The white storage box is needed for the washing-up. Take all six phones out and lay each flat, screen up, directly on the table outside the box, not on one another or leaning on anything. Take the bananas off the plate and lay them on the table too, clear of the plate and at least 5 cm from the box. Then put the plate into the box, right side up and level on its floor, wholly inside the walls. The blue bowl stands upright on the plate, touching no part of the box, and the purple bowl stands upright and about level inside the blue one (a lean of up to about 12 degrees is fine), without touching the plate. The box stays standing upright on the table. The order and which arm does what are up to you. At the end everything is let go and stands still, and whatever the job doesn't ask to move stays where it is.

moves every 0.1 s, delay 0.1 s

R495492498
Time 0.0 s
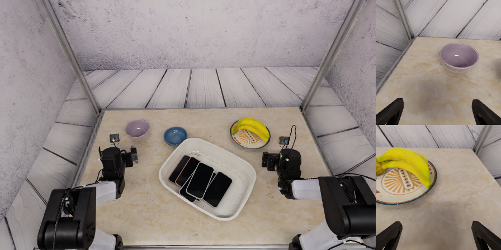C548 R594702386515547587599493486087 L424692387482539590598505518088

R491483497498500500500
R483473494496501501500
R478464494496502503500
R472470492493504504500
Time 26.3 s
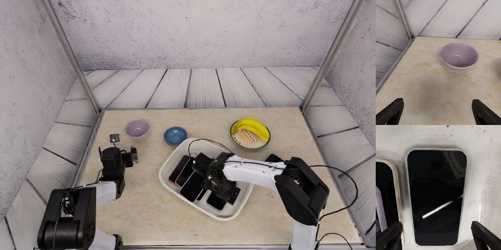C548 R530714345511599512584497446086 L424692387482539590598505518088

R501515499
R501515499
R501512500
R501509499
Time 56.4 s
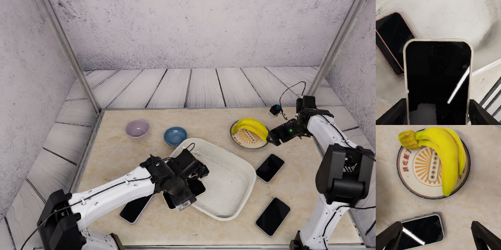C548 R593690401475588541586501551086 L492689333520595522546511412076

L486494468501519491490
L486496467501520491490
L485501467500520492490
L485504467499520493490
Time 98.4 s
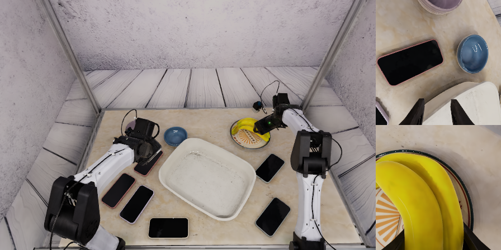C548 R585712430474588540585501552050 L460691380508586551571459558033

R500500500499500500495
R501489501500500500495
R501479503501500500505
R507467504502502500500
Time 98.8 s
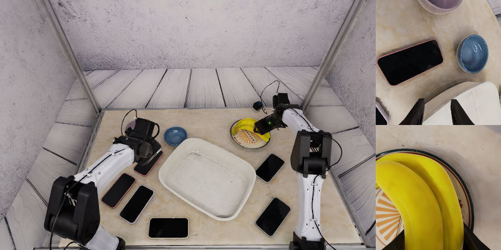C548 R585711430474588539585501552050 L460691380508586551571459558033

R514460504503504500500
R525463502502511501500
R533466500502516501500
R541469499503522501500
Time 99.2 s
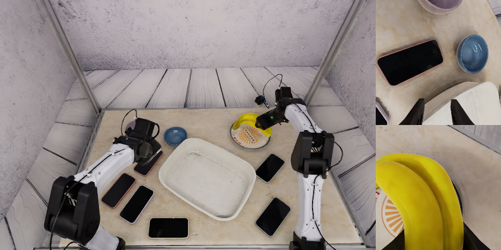C548 R588702430476588542588501547050 L460691380508586551571459558033

R544471500504525500500
R542476499504527500500
R541481501504527500500
R542488501504528500500
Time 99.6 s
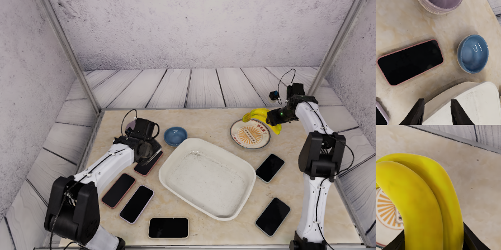C548 R600695429488587547597500525050 L460691380508586551571459558033

R544491501505528500500
R546495498505528500500
R546496498506528500500
R544498498507528499500
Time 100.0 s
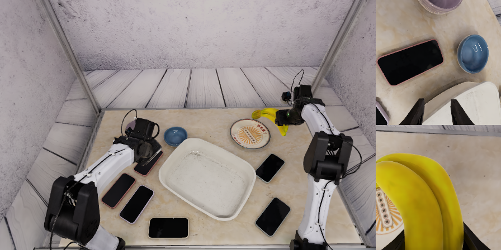C548 R613698425502588547600501495050 L460691380508586551571459558033

R542501497507529499500
R538505497507528499500
R535508498507527499500
R530509501507523498500
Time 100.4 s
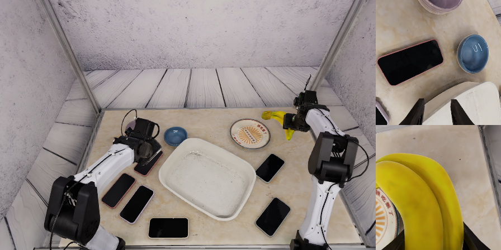C548 R620703422512588546596501473050 L460691380508586551571459558033

R525509503507519498500
R520509506507514498500
R516510507506510498500
R514508507505507498500
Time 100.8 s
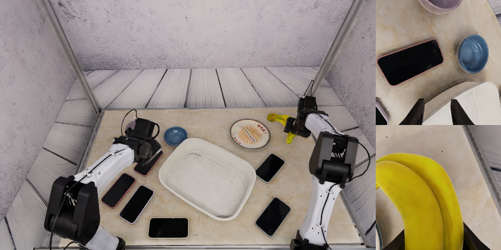C548 R624707421518587545592502460050 L460691380508586551571459558033

R512509506503505498500
R511512505502504498500
R510513504501504498500
R509515502499503499500
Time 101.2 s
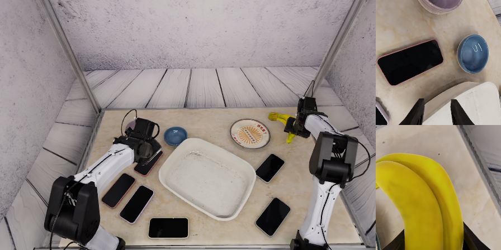C548 R624707421520586547591502458050 L460691380508586551571459558033

R508517500498503499500
R508520498497502500500
R507523497496502500500
R507523496496502500500
R507523496496502500500
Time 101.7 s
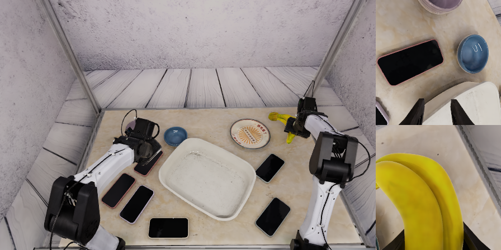C548 R625708421520586546591502458050 L460691380508586551571459558033

R507522497496502500500
R507521497496502500500
R507521497496502500500
R506517498497502499500
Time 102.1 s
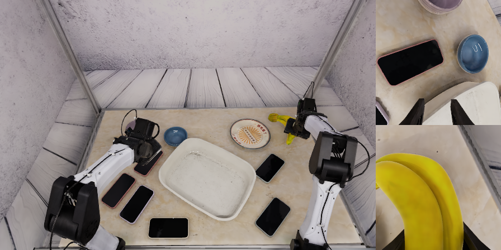C548 R625712420520588543590501457050 L460691380508586551571459558033

R505508500
R502499501
R501497502
R500497502
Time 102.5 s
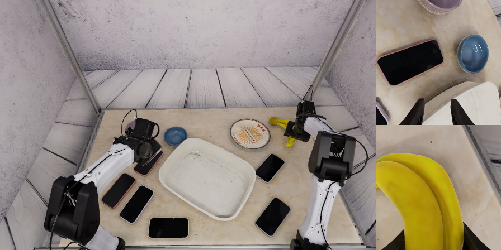C548 R626714420521589542590500456050 L460691380508586551571459558033

R500497502
R500497502
R500498502
R499498501
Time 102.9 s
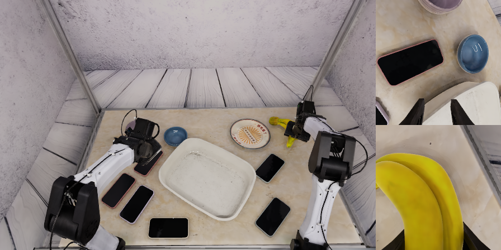C548 R627714420521588542590500456050 L460691380508586551571459558033

hold
hold
hold
R500499500500500501538
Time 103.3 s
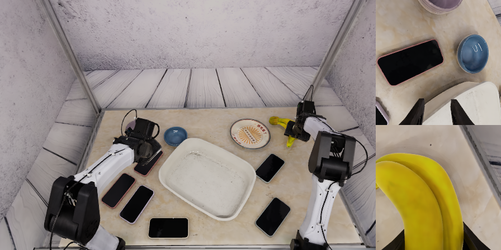C548 R627714420521588542590500456050 L460691380508586551571459558033

R500499500500500501538
R499499500500500501522
hold
hold
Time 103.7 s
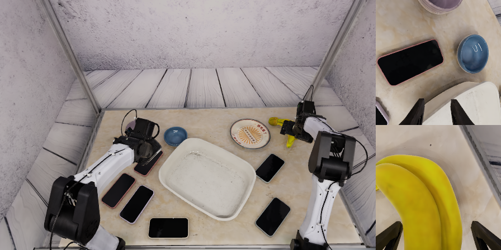C548 R627714420521588543590500455086 L460691380508586551571459558033

hold
R499489500
R499478500501499500500
R499464499501500501500
R499452499502501501500
R493448489503504505500
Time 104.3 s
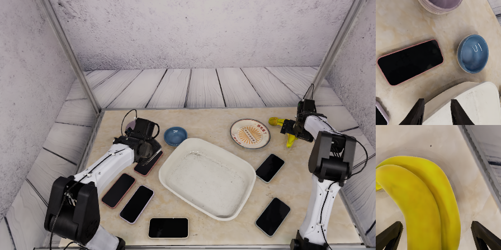C548 R627710420521589542589500455086 L460691380508586551571459558033

R488449478504507509500
R482462467503511515495
R478478461502514519495
R475492461501515522490
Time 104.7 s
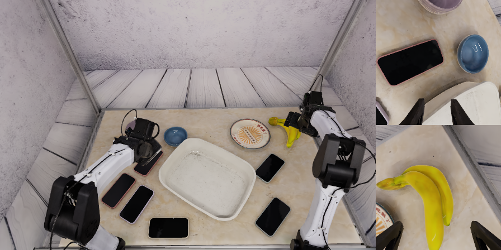C548 R622695412515588545583513446080 L460691380508586551571459558033

R473499462502516523490
R470500468504517523490
R468497473507517522490
R465496483510517521490
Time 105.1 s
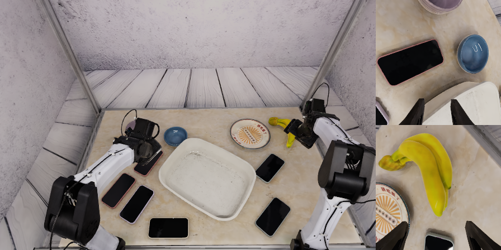C548 R615698401505590543570528434067 L460691380508586551571459558033

R464498489511517521490
R460500496513517520490
R459501500513517520490
R459501503514517520490
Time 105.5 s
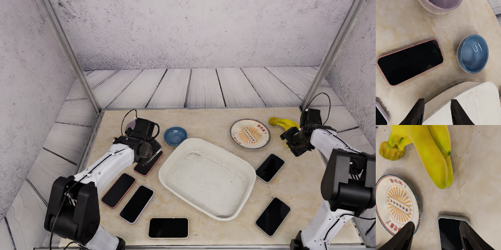C548 R603701395496587549551544426052 L460691380508586551571459558033

R461498507516518520490
R461496509517518519490
R461494511517518519490
R463493513517516516490
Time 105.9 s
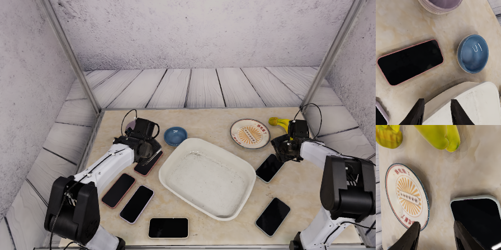C548 R590705394489581558529558424037 L460691380508586551571459558033

R468493513515514513490
R476493512513513509493
R487490512511510506500
R494495509508508503500
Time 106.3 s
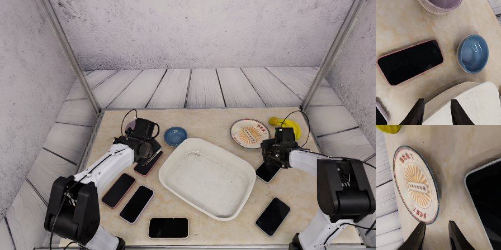C548 R579706396487573567512569428027 L460691380508586551571459558033

R498501507506506501500
R497506504503504500500
R497510502502503499500
R497513501
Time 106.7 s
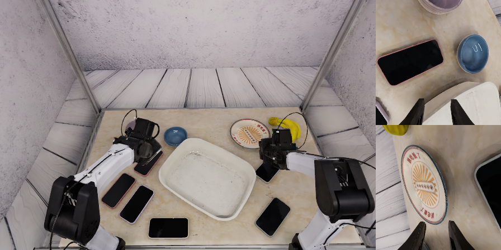C548 R578705397488569571508572431027 L460691380508586551571459558033

R498515500
R497516500
R498514500500501499500
R499511500
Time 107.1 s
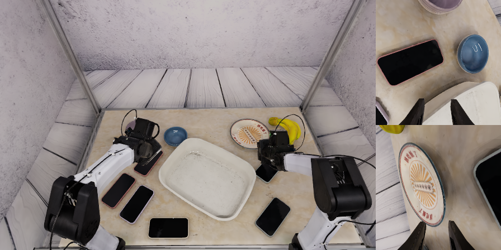C548 R577708397488569571508572431027 L460691380508586551571459558033

R500509499
R500507499
R500507499
R500508498
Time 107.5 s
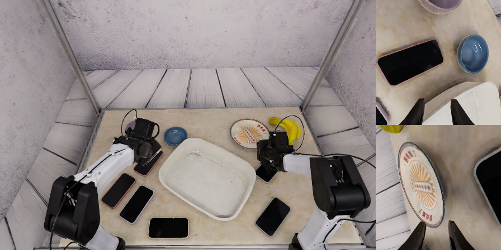C548 R577708398488569572507573432027 L460691380508586551571459558033

R500508498
R500507498
R501504499
hold
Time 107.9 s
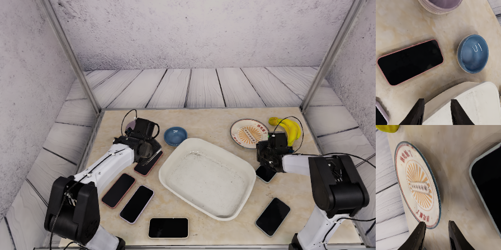C548 R577710397489570571508572431027 L460691380508586551571459558033

hold
hold
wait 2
R500506501
R499512503
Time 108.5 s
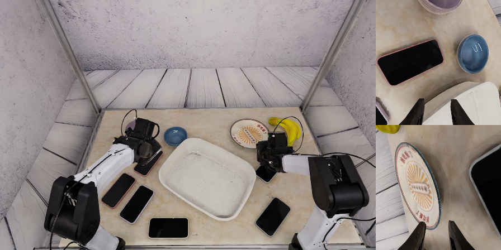C548 R577710397489569571508572431027 L460691380508586551571459558033

R499516504
R499517504
R499508504
R498502509
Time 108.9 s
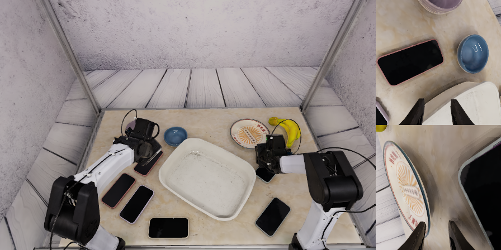C548 R577717398490571570508570429027 L460691380508586551571459558033

R498497512
R497497514
R497497515
R497498514
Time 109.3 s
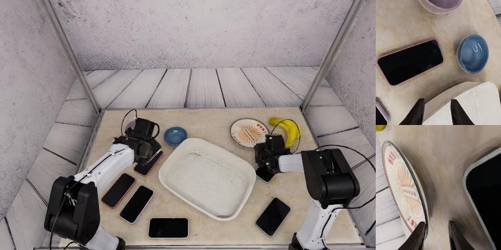C548 R576716400490570571508572431027 L460691380508586551571459558033

R497499513
R497499512
R498497509
R498496507
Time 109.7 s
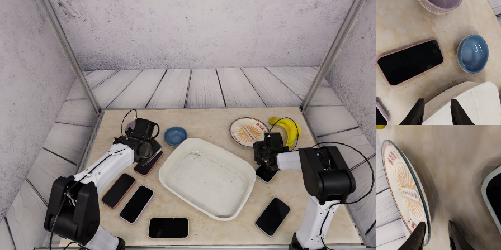C548 R576717403490569571508572431027 L460691380508586551571459558033

R499497504
R499497503
R499497503
R499497503
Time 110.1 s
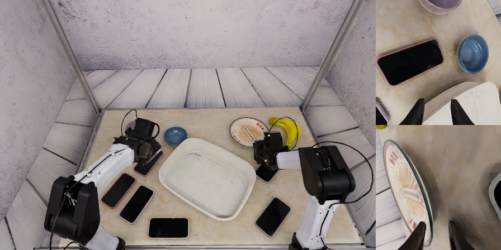C548 R576717404490569571508572431027 L460691380508586551571459558033

R499498503
R499499502
hold
hold
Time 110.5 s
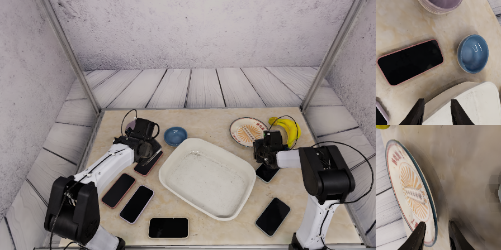C548 R576716404489570571508572431027 L460691380508586551571459558033

hold
hold
hold
R499499503
R499499506
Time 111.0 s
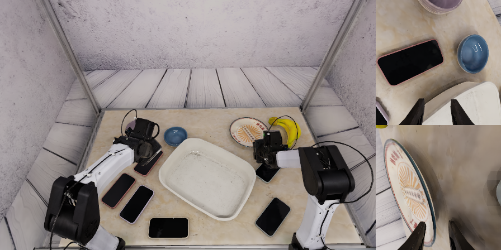C548 R576716404489570571508572431027 L460691380508586551571459558033

R499498509
R499499507
R500500503
hold
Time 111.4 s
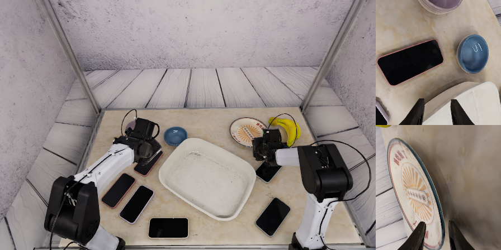C548 R575716407489569571508572431027 L460691380508586551571459558033

R500502499
hold
R500501499499501500473
R500500499499501500473
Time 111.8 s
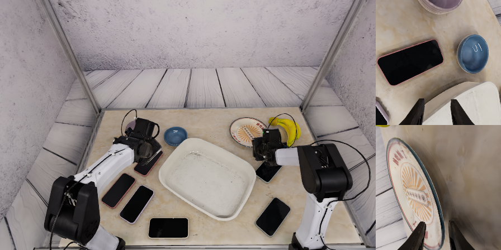C548 R575716407489570571508572431009 L460691380508586551571459558033

R501500500499501500491
R500502497
R500502497
R500502497
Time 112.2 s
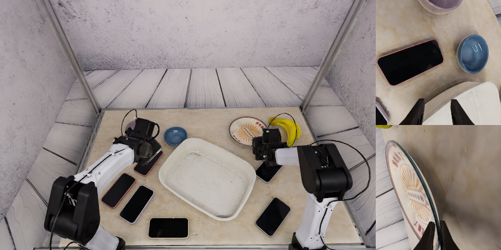C548 R575716408490569572507572431005 L460691380508586551571459558033

R500493498502499500496
R500485498505499500496
R500474498508499501496
R500464498512499501496
R500453501516499502496
R499443506520499502496
R499447511520500502496
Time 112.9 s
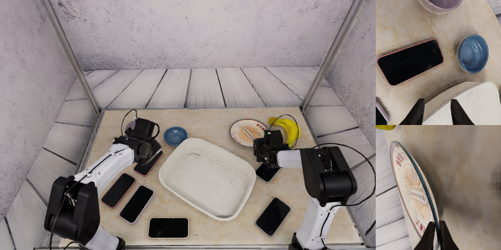C548 R576712404490568573507573432004 L460691380508586551571459558033

R499453514518500502497
R499459515517499502497
R498458517517499502497
R498458516517499502497
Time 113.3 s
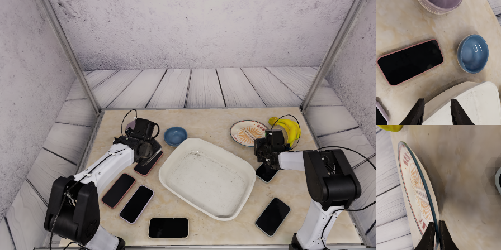C548 R576711403490567573507574433003 L460691380508586551571459558033

R498457516517499502497
R498458517517499502497
R498460519516500502497
R498465519515500502497
